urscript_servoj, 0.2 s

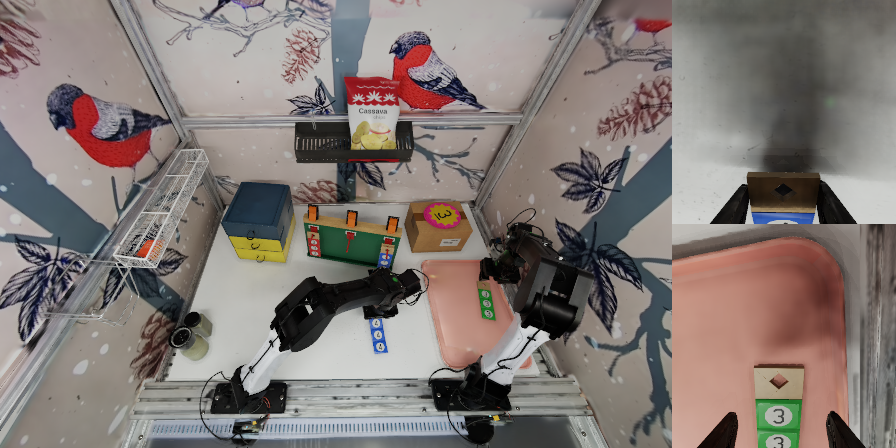R joints -26 110 79 -54 -1 -16, 334 -469 54, 8 -2 -100, -19 -98 0, 60. L joints -61 127 100 -60 -10 -67, 234 -63 33, 17 6 -98, 11 -99 -4, 41. Camera -116 61 899, 64 0 -77, -1 -100 -1
servoj([-0.4535, 1.9145, 1.3793, -0.9373, -0.0110, -0.2762]) # right
rq_move(96) # right
servoj([-1.0635, 2.2238, 1.7409, -1.0411, -0.1659, -1.1720]) # left
rq_move(144) # left

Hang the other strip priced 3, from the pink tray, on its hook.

rq_move(95) # right
servoj([-1.1736, 2.0138, 1.7118, -1.0207, -0.4539, -1.1808]) # left
rq_move(159) # left
